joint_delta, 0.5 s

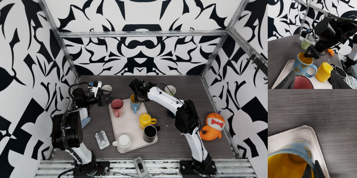R joints 43 129 117 -60 19 40, 416 5 110, 43 -2 -90, -1 -100 2, 8. L joints 11 97 45 55 83 -26, 367 201 223, 29 -96 -2, -87 -27 41, 66. Camera -119 64 893, 62 -1 -78, -1 -100 0

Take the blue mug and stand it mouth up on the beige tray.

R500491498501499500492 L500500500496500502501
